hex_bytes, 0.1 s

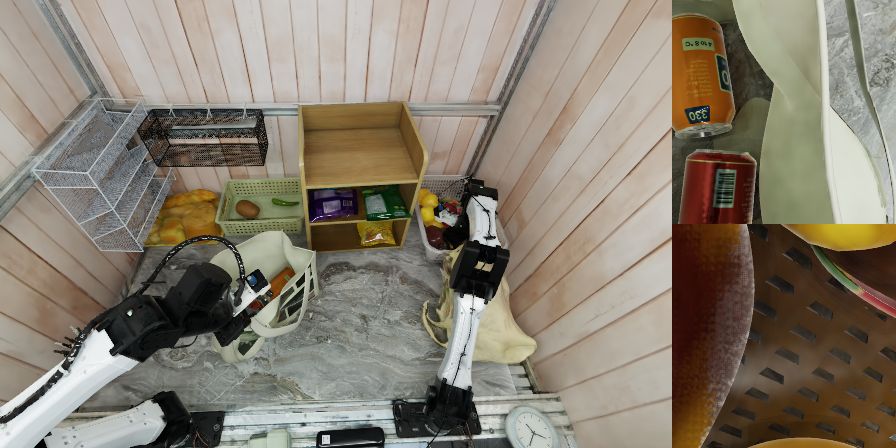R 409 841 627, 8 99 8, 81 -11 57, 66. L -187 652 295, 39 81 44, 62 12 -77, 4. Camera 879, 0 77 64, 100 0 0

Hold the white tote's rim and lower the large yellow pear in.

80582B6C479285080F68180280A800800800800FFF
